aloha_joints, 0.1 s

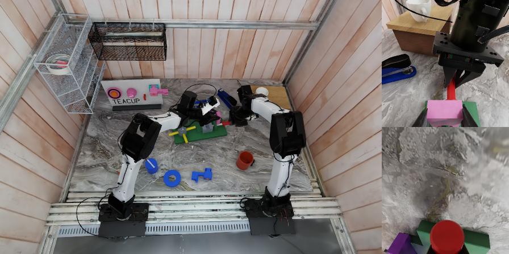R joints 9 117 85 -43 -14 89, 423 -194 44, 19 27 -94, -95 -18 -24, 17. L joints -33 127 85 14 42 19, 418 -107 114, 18 -91 -36, -98 -19 0, 34. Camera -180 50 950, 54 -3 -84, -3 -100 2
[-0.582, 2.212, 1.481, 0.241, 0.727, 0.333, 0.36, 0.164, 2.039, 1.479, -0.754, -0.239, 1.555, 0.18]

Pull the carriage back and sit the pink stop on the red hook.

[-0.592, 2.177, 1.483, 0.205, 0.734, 0.332, 0.00, 0.158, 2.034, 1.478, -0.756, -0.187, 1.562, 0.00]
